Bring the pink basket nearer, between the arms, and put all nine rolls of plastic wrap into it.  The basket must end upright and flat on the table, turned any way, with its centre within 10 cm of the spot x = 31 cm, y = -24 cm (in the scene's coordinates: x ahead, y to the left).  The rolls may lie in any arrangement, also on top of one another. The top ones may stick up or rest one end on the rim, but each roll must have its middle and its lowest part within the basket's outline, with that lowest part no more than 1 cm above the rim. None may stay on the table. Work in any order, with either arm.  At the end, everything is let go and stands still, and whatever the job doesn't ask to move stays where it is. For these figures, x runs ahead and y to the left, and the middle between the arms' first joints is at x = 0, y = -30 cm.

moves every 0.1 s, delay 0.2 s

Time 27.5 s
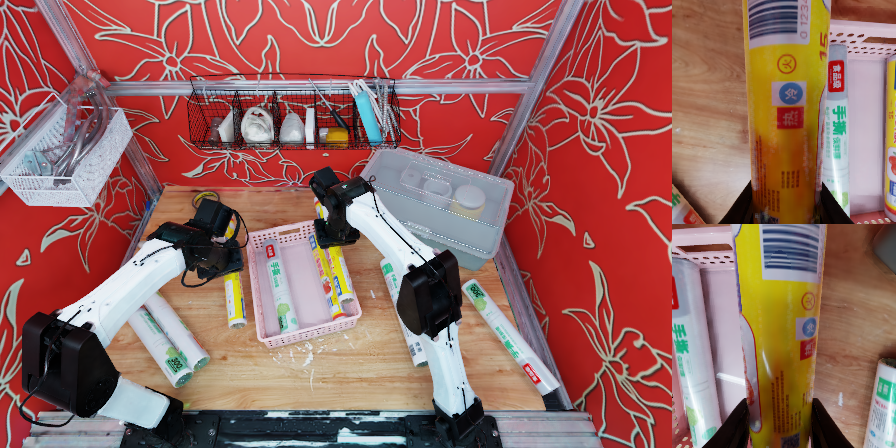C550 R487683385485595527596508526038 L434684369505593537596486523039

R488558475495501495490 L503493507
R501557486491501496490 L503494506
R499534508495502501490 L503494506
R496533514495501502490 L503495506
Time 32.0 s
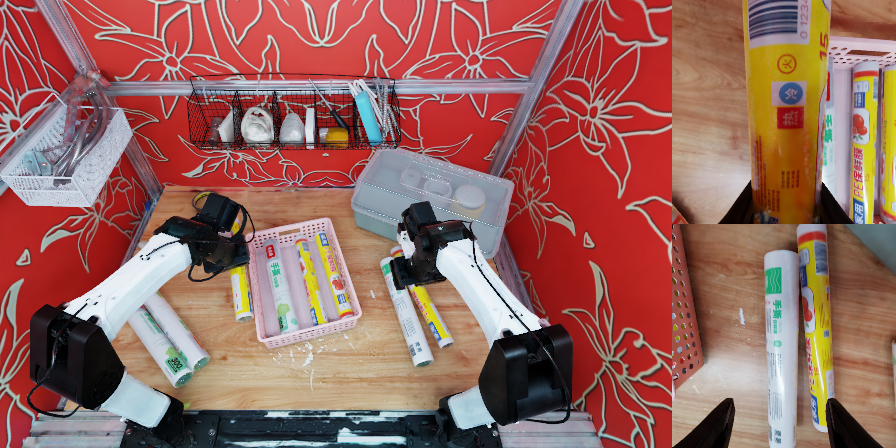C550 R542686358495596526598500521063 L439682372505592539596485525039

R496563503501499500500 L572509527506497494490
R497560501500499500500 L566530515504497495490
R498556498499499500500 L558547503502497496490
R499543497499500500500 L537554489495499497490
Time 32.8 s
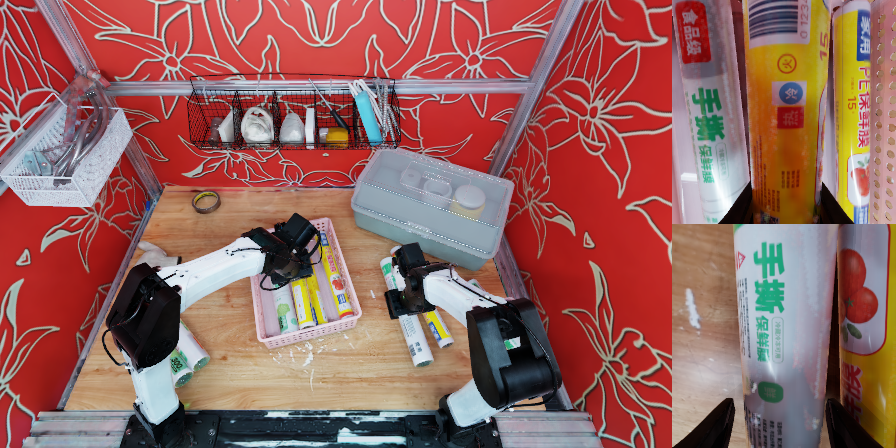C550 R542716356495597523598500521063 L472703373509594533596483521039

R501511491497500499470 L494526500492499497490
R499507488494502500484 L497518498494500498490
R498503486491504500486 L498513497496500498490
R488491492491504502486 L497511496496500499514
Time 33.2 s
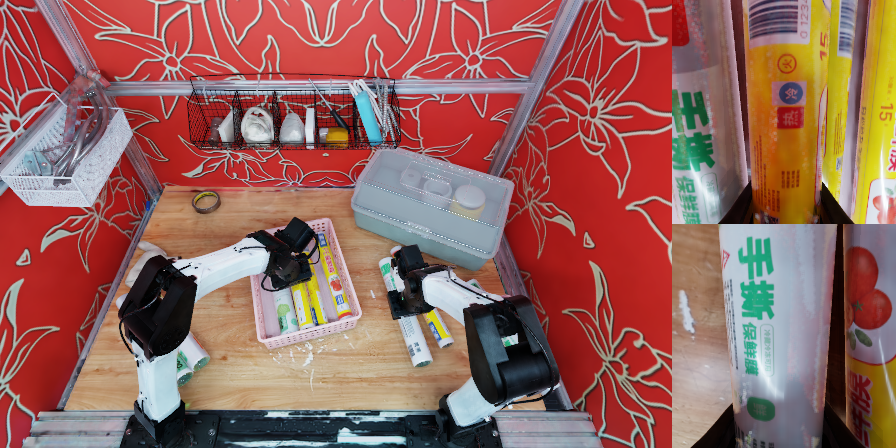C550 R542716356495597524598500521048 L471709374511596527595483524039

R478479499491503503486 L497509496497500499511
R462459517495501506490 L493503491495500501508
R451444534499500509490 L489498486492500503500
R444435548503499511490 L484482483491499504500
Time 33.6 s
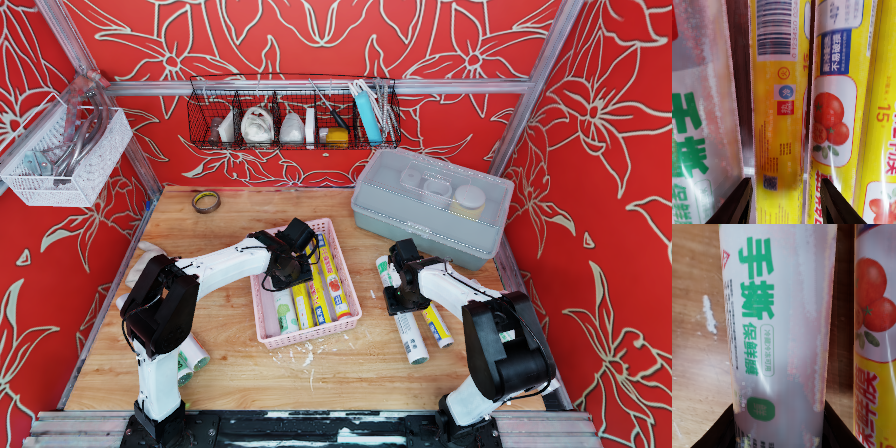C550 R536710358492598519598504521048 L472710374511596527595482524050

R442435551505498512490 L481467482492498504500
R449448544505498510490 L470448482495495504500
R457460538505498508490 L459434480497492505500
R473480522502499505490 L442437475498490505510
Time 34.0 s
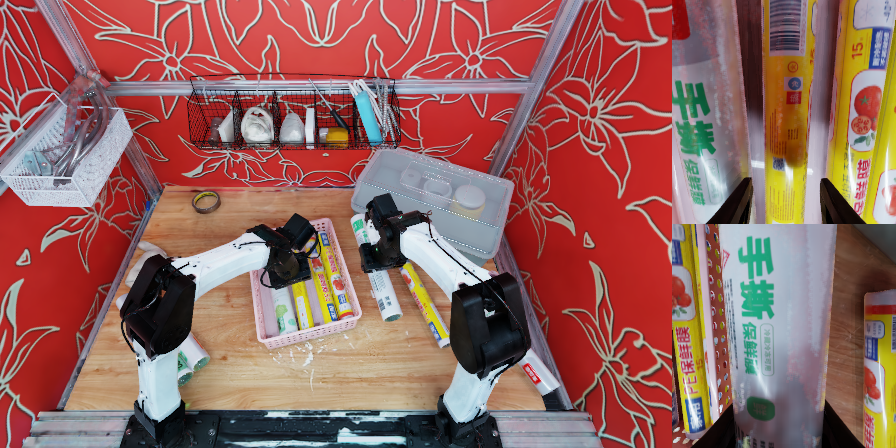C550 R518687380479593530596513526048 L469704372507597522596487526050

R484492511500500503490 L429448469497488507510
R492500501 L419471462495488508508
R495501499 L417489459493489509500
R494499501 L417503456491490509500
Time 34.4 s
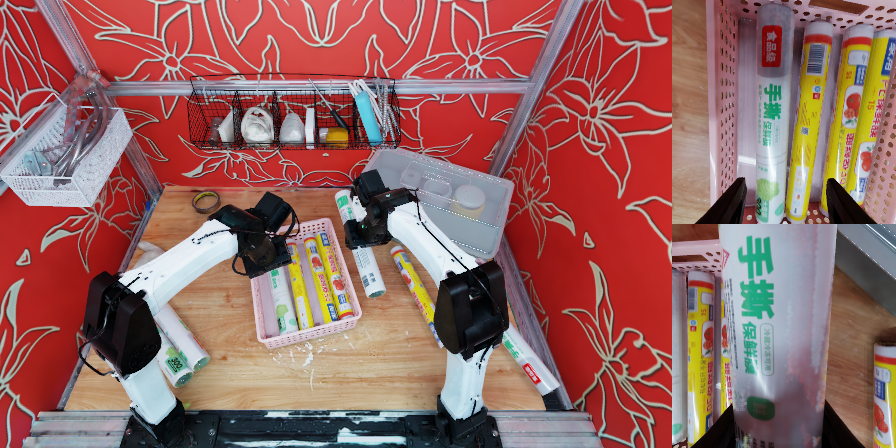C550 R512682386476592532595515528048 L453683368504596527592486536060

R494498502 L420506457491490509500
R493498503 L423505460492490507500
R493498503 L427504463494490506500
R494498502 L428503466495491506500
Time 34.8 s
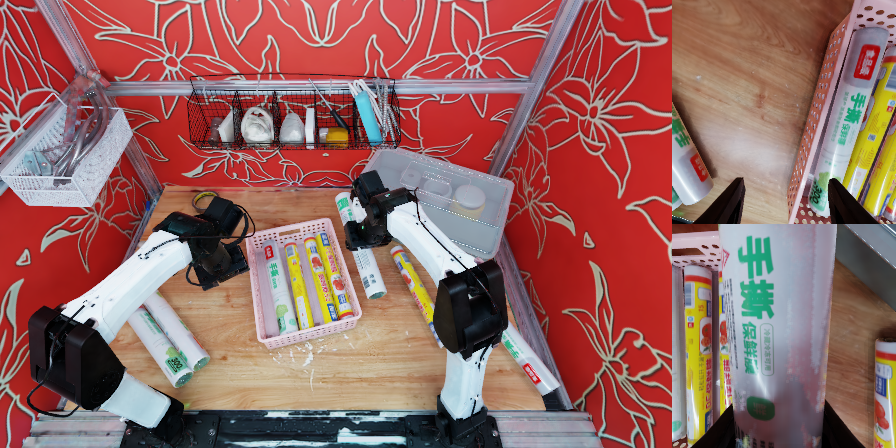C550 R512682385476592531595516528048 L428682358494598521586494550061

R496498502 L430503468495491505500
R498498502 L433503471495490505500
R499499502 L437503474496489504500
L453505476496492503500
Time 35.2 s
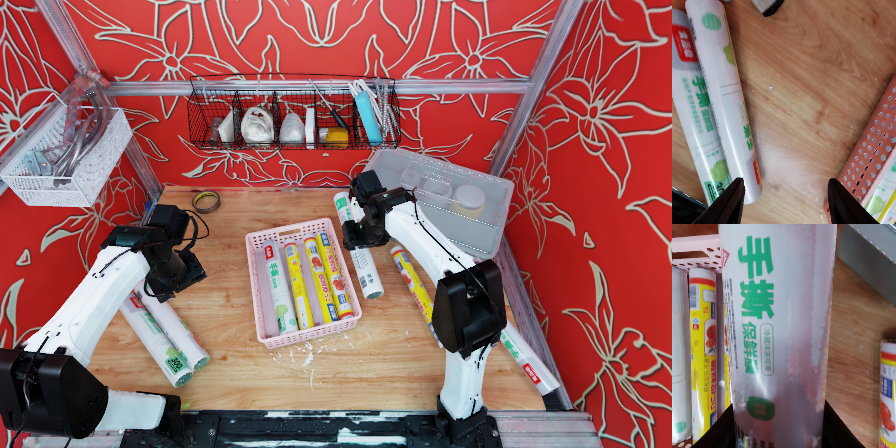C550 R510682385475592531595517527048 L404681352487597519577497564061

L466505477496494502500
L483506482496498501500
L493505486496500500500
L498506488496501500500
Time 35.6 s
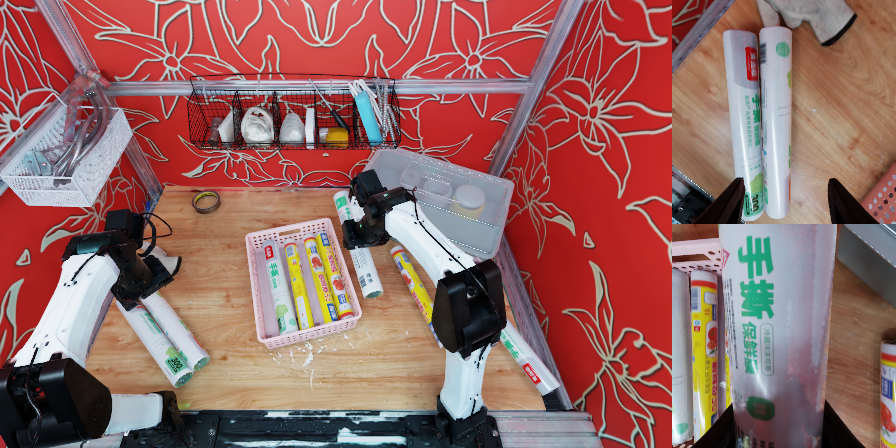C550 R510681386475591532595517527048 L390680348483597517570500571061

L500506489497501500500
L500506489497500499500
L500506489497500499500
L500504490
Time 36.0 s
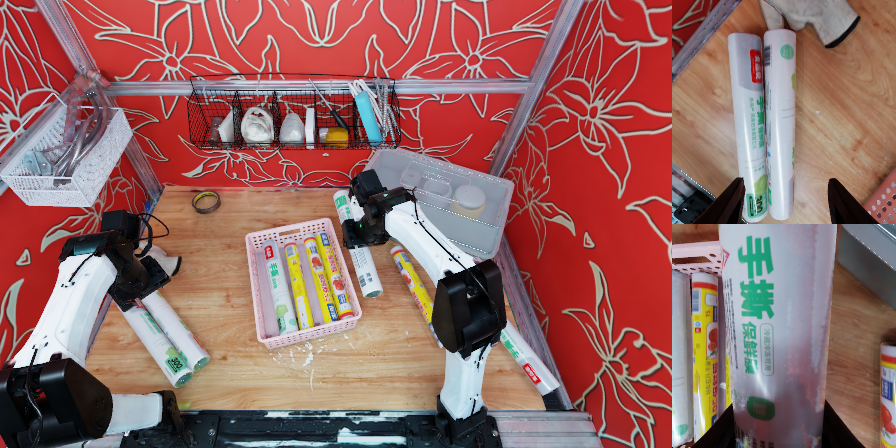C550 R510681386474591532595517527048 L390681348483597517571500571061

L501502493
L501501496
hold
hold
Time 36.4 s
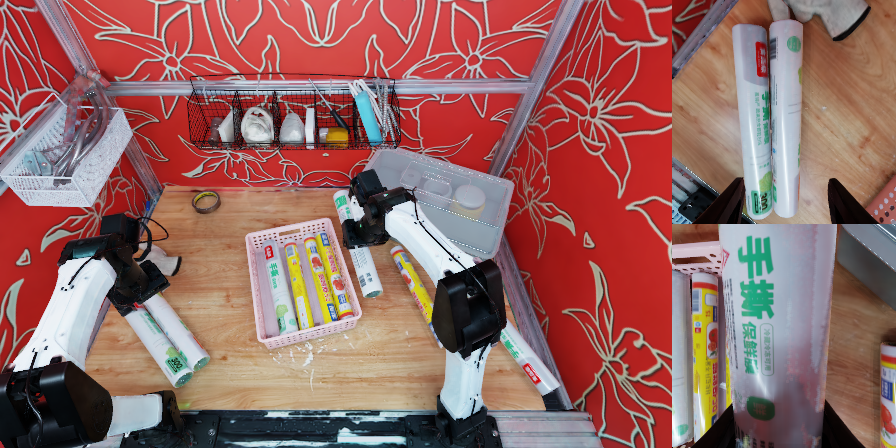C550 R510681386474591532595517527048 L390682345483597515571501571061

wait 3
R499501501500503497490 L500508519506499501500
R498502502500506494490 L499517537512498502500
R474502510505507495490 L499534536512498502500
R452500519510507498490 L499546531510498502500
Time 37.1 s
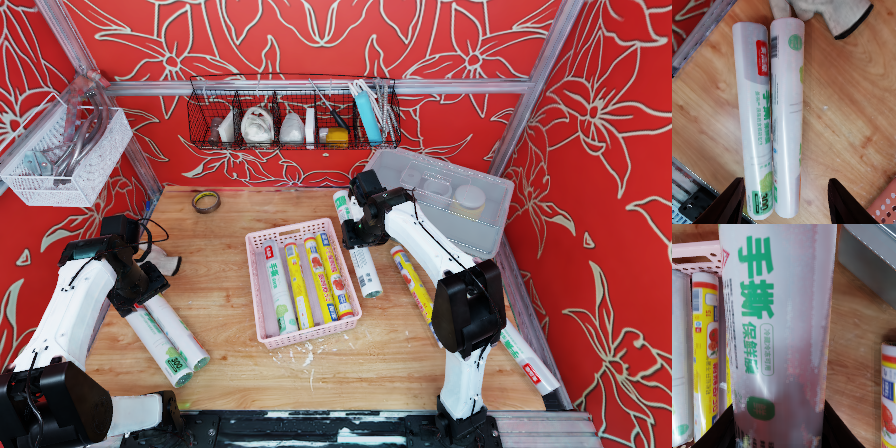C550 R509682385475592532595516527048 L390684347483597516570500571061

R444515514511505500490 L500552519506499502500
R446529508510504501490 L500550515505499502500
R474543486500503498490 L499541514505499502500
R498552468491501495490 L498534513505499502500
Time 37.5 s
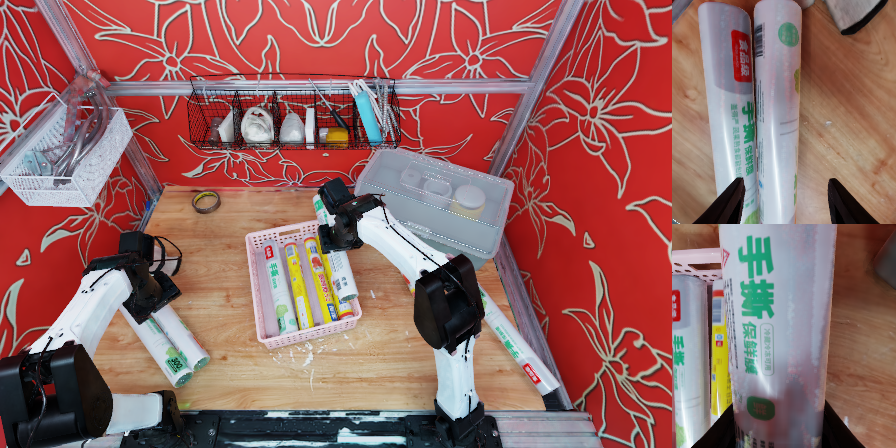C550 R491687385476590537595513529048 L390702348483597517570500572061

R511546478487502494490 L498526515505498502500
R513534497487504494490 L499522515505498502500
R506519511492504497490 L501519514504498502500
R505515512493504497490 L503518512502499501500
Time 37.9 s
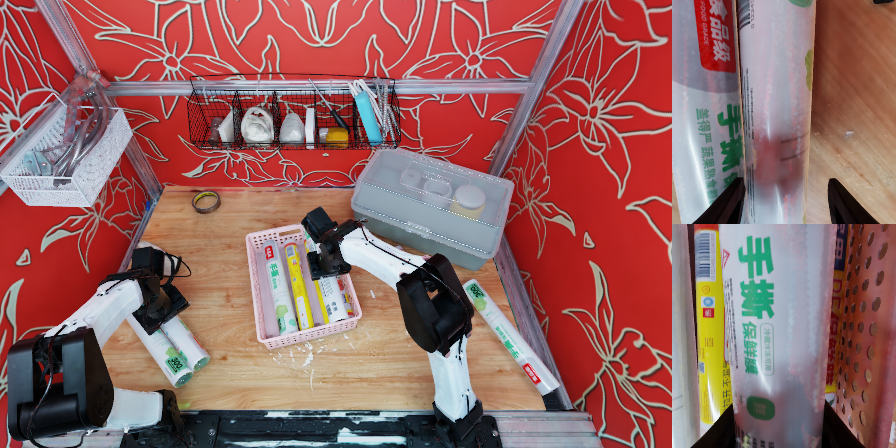C550 R490704377482595526595510528048 L390712348483597517569500572061

R506507507496503498490 L503514509
R504504506498502498490 L503511507501500501500
R505504504498502498514 L502507506501500501472
R506504503498502498511 L502504507501500501472
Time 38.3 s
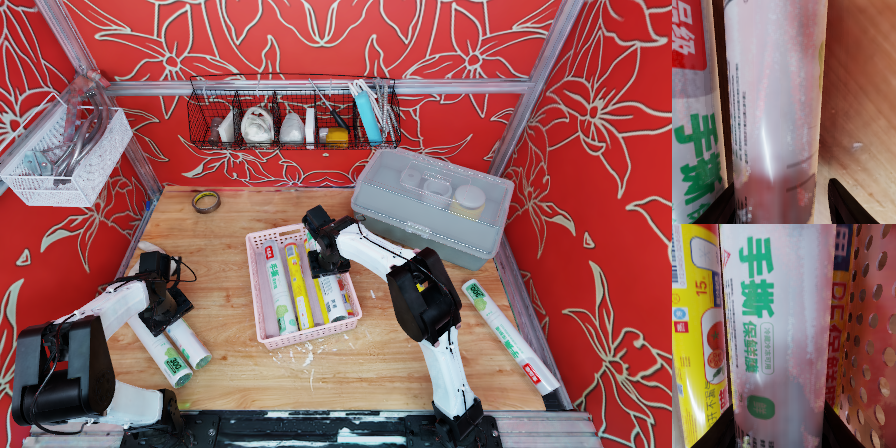C550 R490707379483596522596511527048 L391716349483597517569500572061

R509501499497502497508 L503503500498500500485
R512499494495502495500 L504503492494499500487
R515483490494501494500 L506488493495500499486
R517467487493500494500 L508474495496500499486
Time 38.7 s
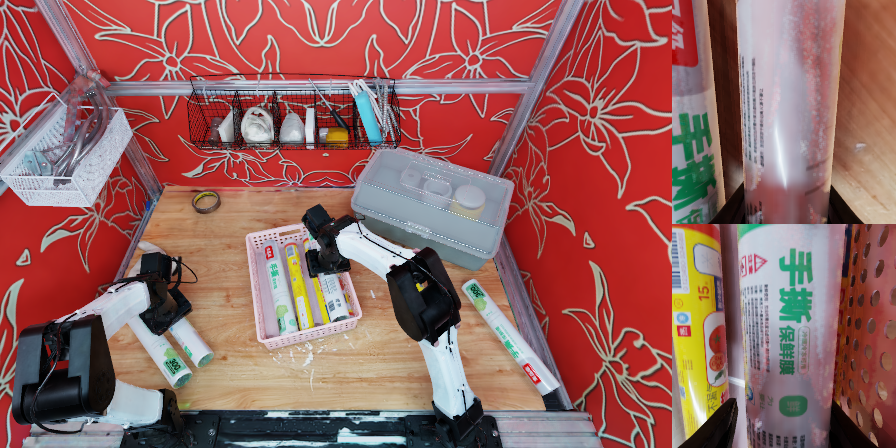C550 R490706380483596522596511526058 L391717349482597517569500572047

R521449490496498495500 L520453504499504498490
R525437492499496496500 L532436515505509498490
R543442490500495496500 L550426532511516497490
R558452487500494495500 L562427539513521495490
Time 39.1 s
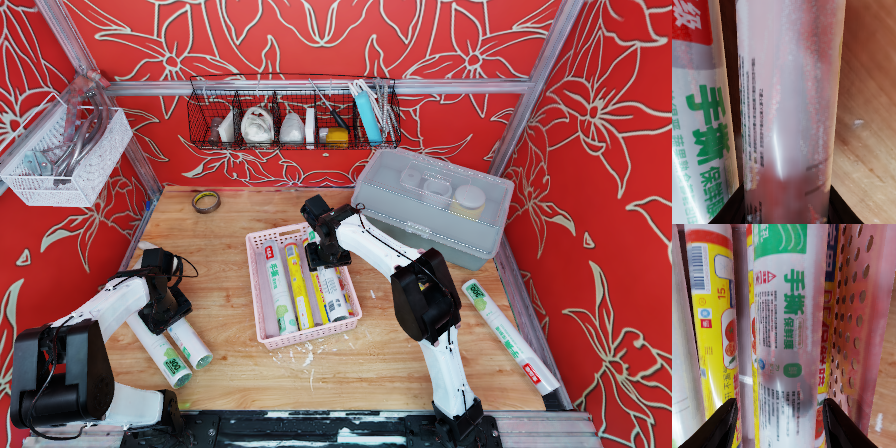C550 R491694380484596521596510527058 L396707348484598513573503568047

R574470485500495494500 L570437543514525495490
R580486485501494494500 L572446548515527495490
R582499480499494493500 L566467542512525496490
R580503480498493493500 L561481536509523497490
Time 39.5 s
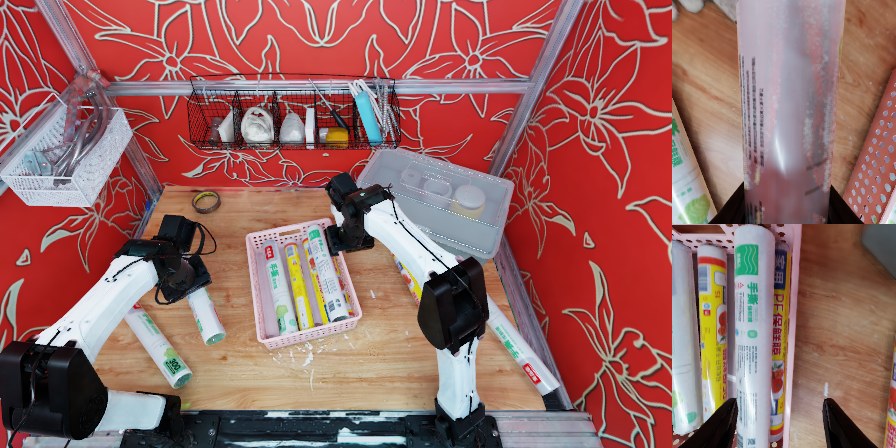C550 R510681379484595526595508530058 L417686361494595531588491546047

R577502479498493493500 L546490527507517497490
R577502478497493493500 L536490525507512497490
R571501478496495495500 L523487523508507496490
R564501478496497496500 L516485521509504497490
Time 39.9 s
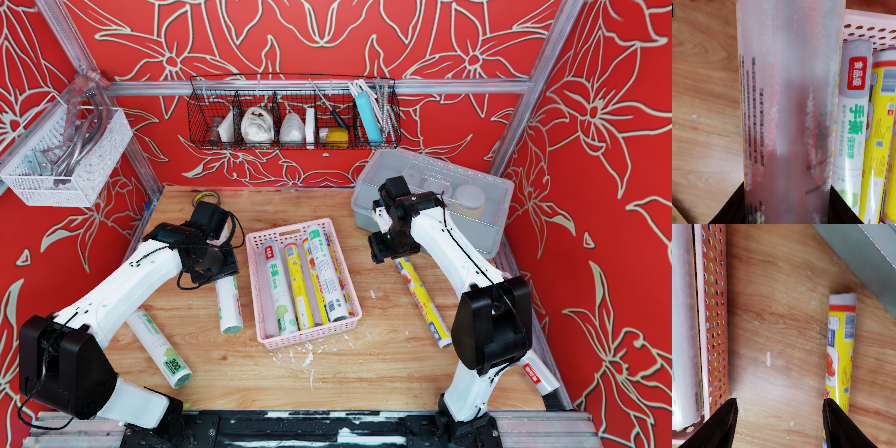C550 R536681374489596525595503530058 L431686366502595532596489527047

R546502480495498497500 L512485519509502497490
R531503481495499498500 L511485518508501497490
R515503484495498499500 L511486518508501497490
R506503484495498500500 L511486518508501497490
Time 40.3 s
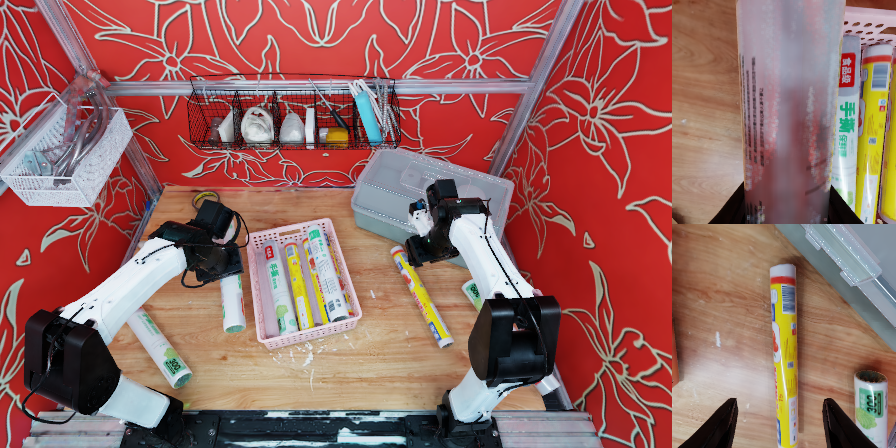C550 R554681372493596526596500528058 L432686366502595532596489525047

R502502486495498500500 L509488516507501497490
R503501486495499500500 L506492511505501498490
R503501486495500500500 L503497505
R503501486495500500500 L502500502
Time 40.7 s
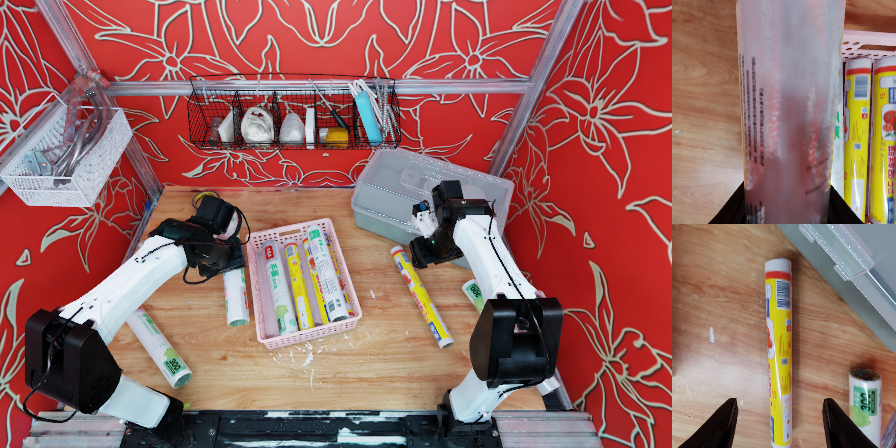C550 R554681372492597525595500530058 L435682371505592539596485523047

R502501488496500500500 L501500500
R502501492
R501501495
R500501498
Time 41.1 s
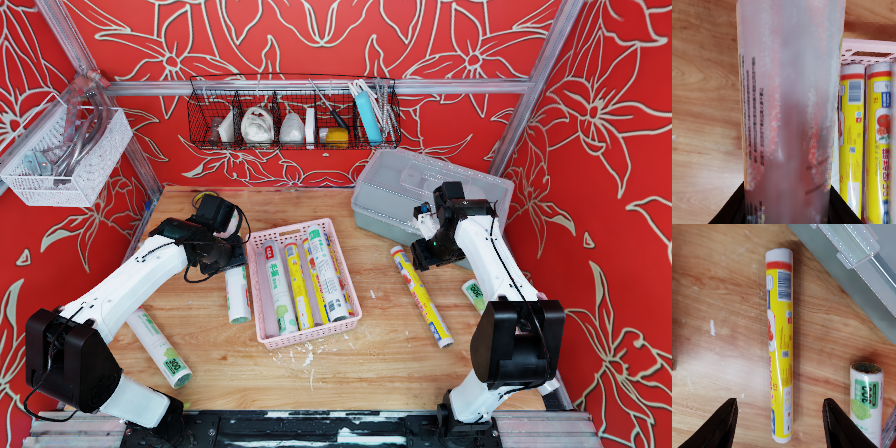C550 R555681369492597522595501530058 L435682371505592539596484523047

hold
hold
hold
R499507510505499500500 L500501498498495502490
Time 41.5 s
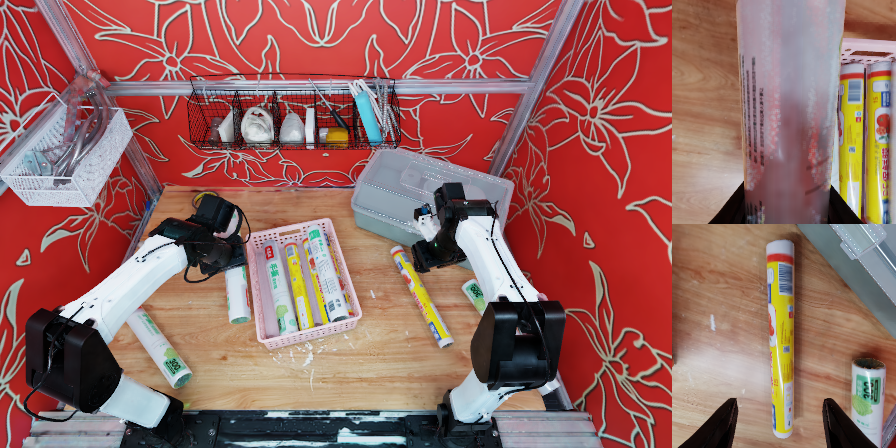C550 R555681368492598521595501530058 L435682371506592539596484523047

R498514519510498501500 L500503496497490505490
R498532520509499501500 L516504498496489507490
R499544521508499500500 L528505499494489509490
R500553517506500500500 L548505509497492507490
R500558515505500500500 L560505516500494506490
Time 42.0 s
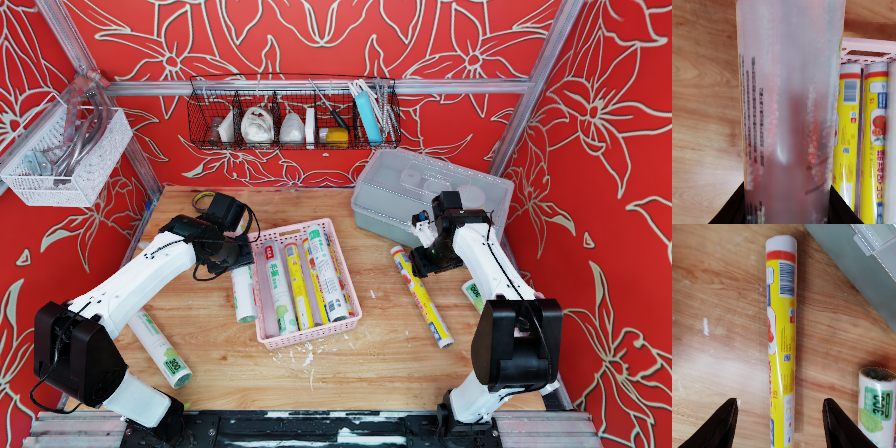C550 R555691369492597523595501531058 L443682372502593537596488526047

R500557512503500500500 L560515520505494502490
R500553510502500500500 L555524521508493500490
R500541509502500500500 L531546493499495501490
R500533507502500500500 L516560471491499502490
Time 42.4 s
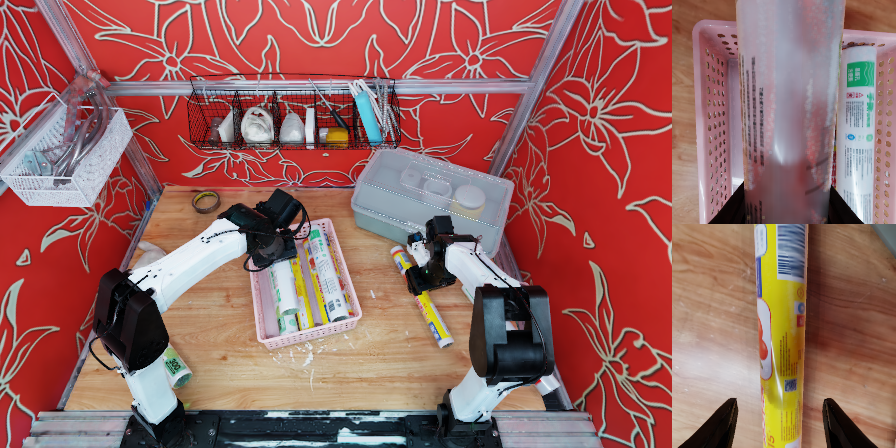C550 R555710367492598520595501531058 L467686377502592539596488523047

R500522507501500500500 L498551477488498502490
R500516506 L491539491487498501490
R500509506501500500465 L491525502490497500490
R500507504500500500465 L489521503491498501490
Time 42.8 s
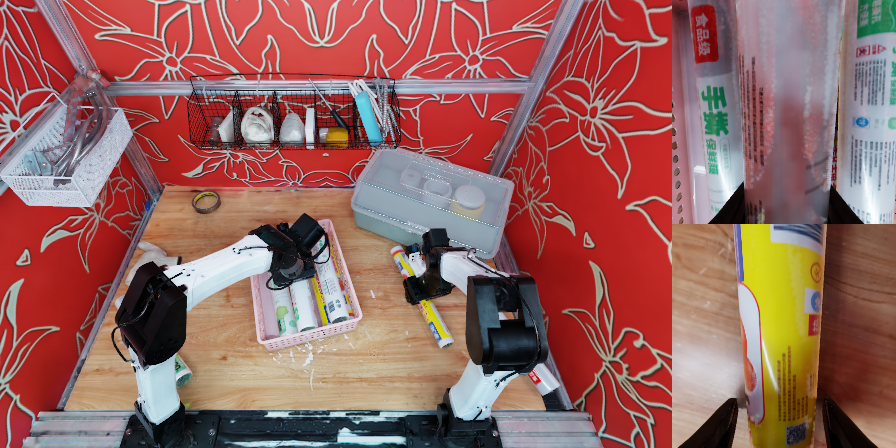C550 R555717367492598520595501531058 L472701372502595532597490524047

R496504497497502501482 L491513502494498501490
R492502490493505502486 L493508500496499501490
R479486491494507504486 L493505498497499502514
R467470494495509505486 L492504497497499502511
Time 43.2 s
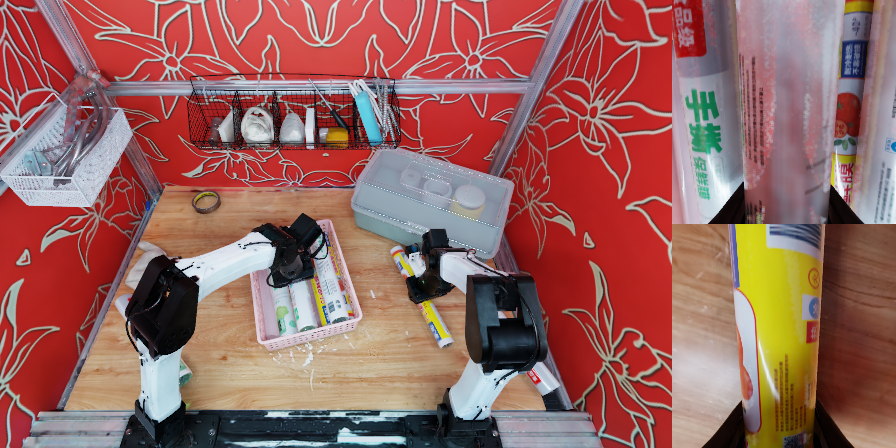C550 R555717367492597521595502530039 L471705373502597526596491526047

R449450500498508506490 L487500492495498504509
R438435510502507508490 L480499485492498507500
R431428525506506510490 L467485477491495508500
R429429531507506510490 L454472470491493509500
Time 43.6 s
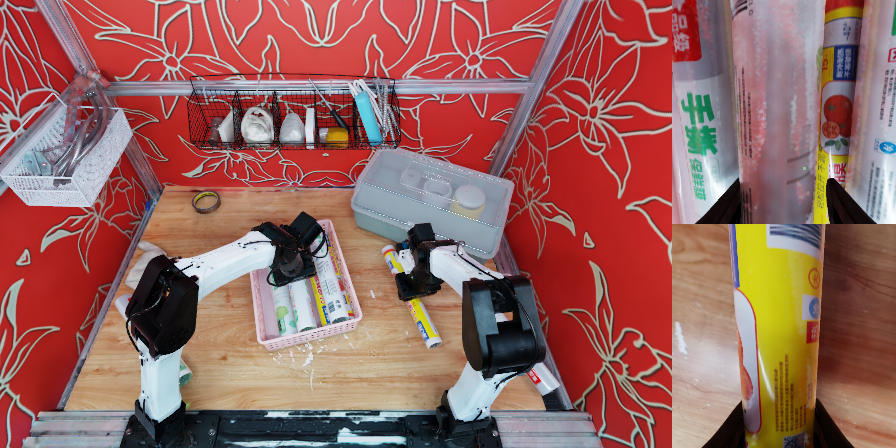C550 R541707366488598518596507527039 L472704374503596526596490526058

R434441536507505510490 L436458463492490509500
R439455540506504509490 L424448459494488509500
R456478532502503507490 L415456457495487509510
R468490526501503505490 L412471455494487510510
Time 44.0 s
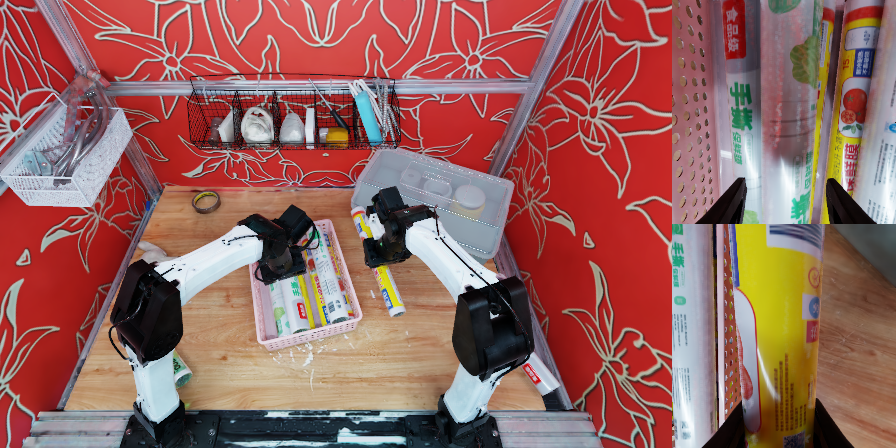C550 R518683379477593530595514529039 L461690369500597525595492531058

R482498514500502503490 L412493452491488510508
R489499509 L414505450489489510500
R492498507 L416512448488490508500
R493497508 L421512447488491507500
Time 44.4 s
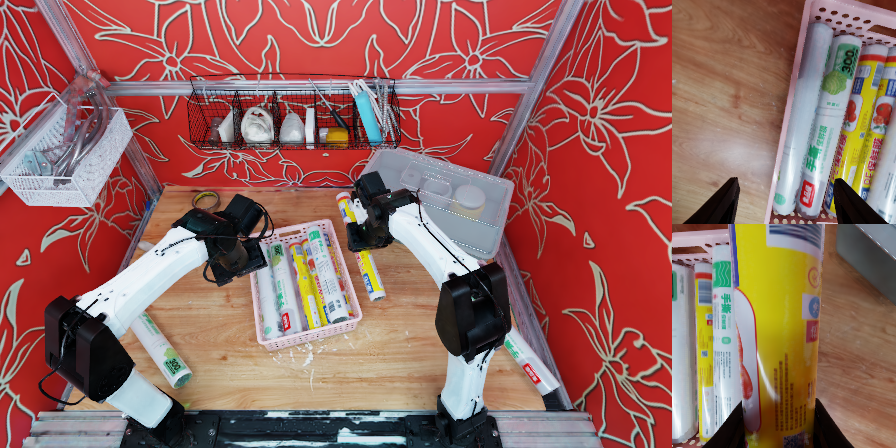C550 R512682383475592530594516529039 L436680360495597525589493545070

R492497508 L426511451490492505500
R493498507 L431510454490493503500
R495499505 L432510458491493503500
R498499505 L433510460492494502500
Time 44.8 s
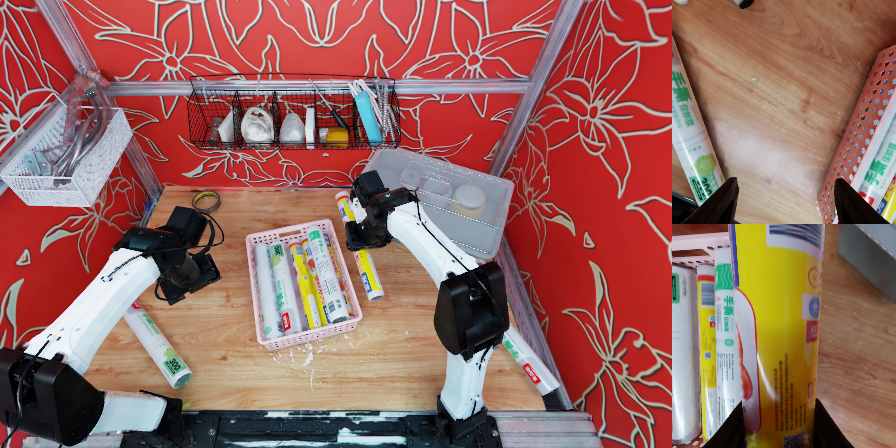C550 R511681384475592530595517528039 L408680349488597523581496559070

R499498505 L437510462492493502500
R500498503 L442509465493492501500
R500499502 L460510471493493500500
L474511475493494498500
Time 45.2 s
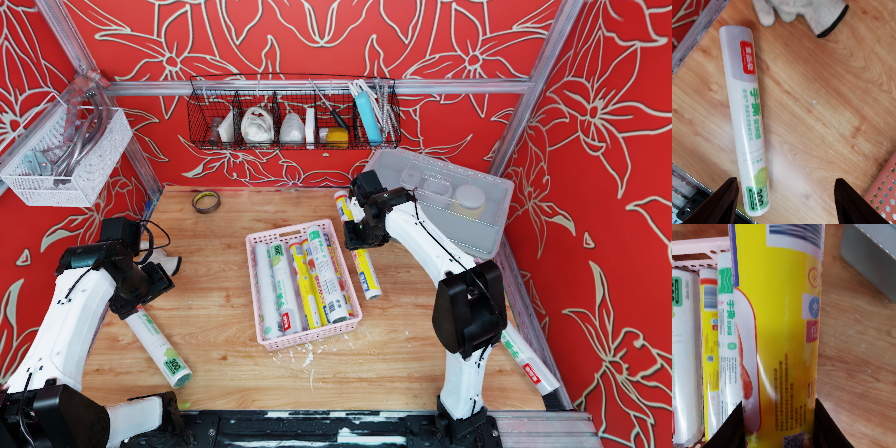C550 R510681385474592531595517528039 L388679343483596521572498569070

L491511481494498498500
L499511485494500497500
L503511487494500497500
L504511487495500497500
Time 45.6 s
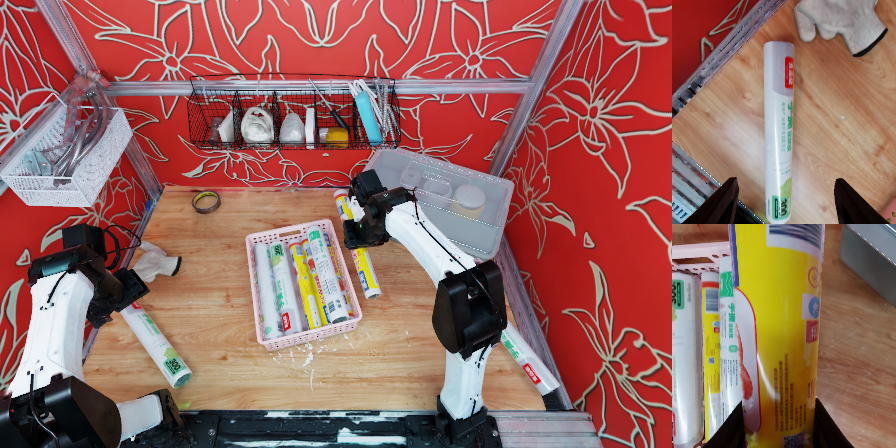C550 R510681385474591531594518528039 L380679340481596519569500572070

L504511487495499497500
L504511487495499497500
L503509489495499498500
L503505491496500499500
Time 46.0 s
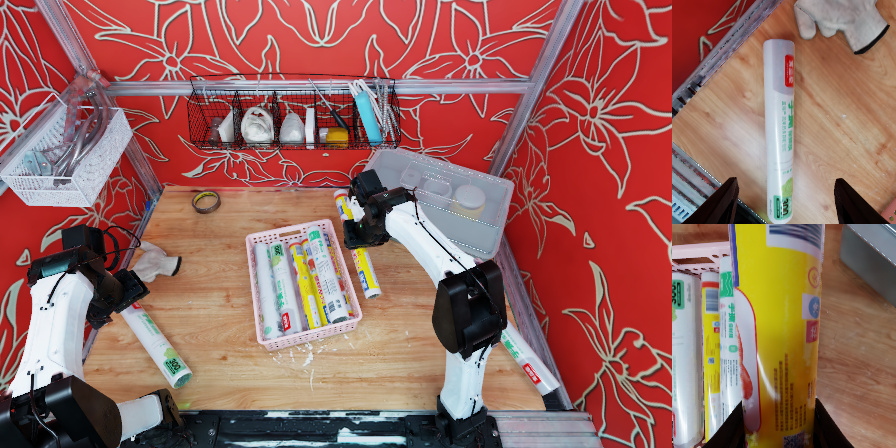C550 R510681385474591531594518528039 L380681339482597517569500572070

L502503493
L502502494
L501501496
hold
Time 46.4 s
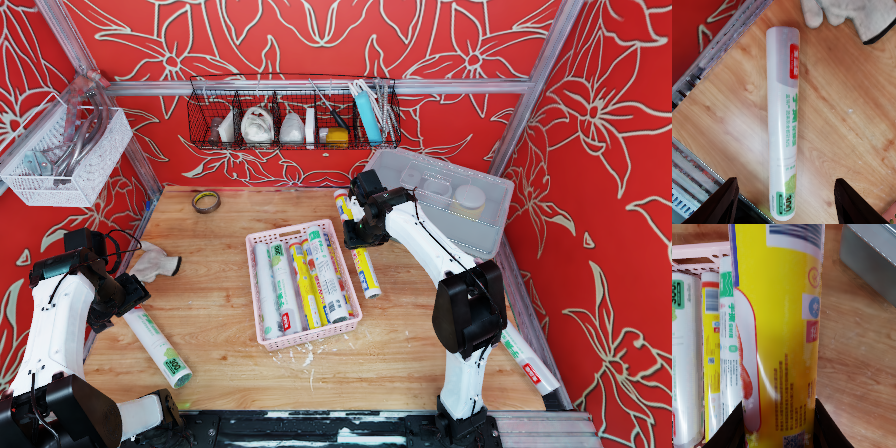C550 R510681385474591531594518528039 L381682337483597515569501572070

hold
hold
hold
R497501500500503498490 L492505512506500504500
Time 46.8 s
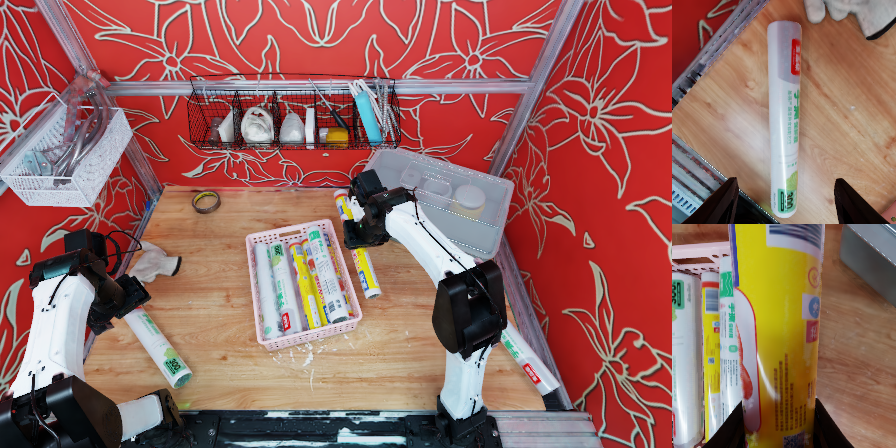C550 R510681385474591531594518528039 L381682337483598514569501572070

R494501500501507496490 L486510523512500507500
R475501496500508496490 L485527524513500508500
R457501492500507496490 L486538523512499507500
R433500495503505500490 L489550517508499505500
R420500498506504503490 L490555516506499504500
